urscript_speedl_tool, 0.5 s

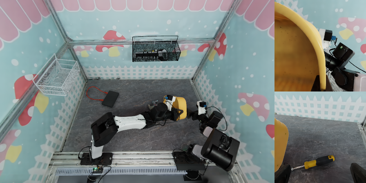R 418 747 441, -27 27 92, 96 1 27, 93. L 276 638 348, 94 18 29, 32 -74 -59, 5. Camera 880, 0 78 62, 100 0 0

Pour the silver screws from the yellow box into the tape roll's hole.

speedl(in_tool([0.000, 0.000, 0.000, 0.00, 0.00, 0.00]), a=5) # right
rq_move(2) # right
speedl(in_tool([-0.011, -0.017, -0.047, -0.18, 0.16, -0.05]), a=5) # left
rq_move(255) # left
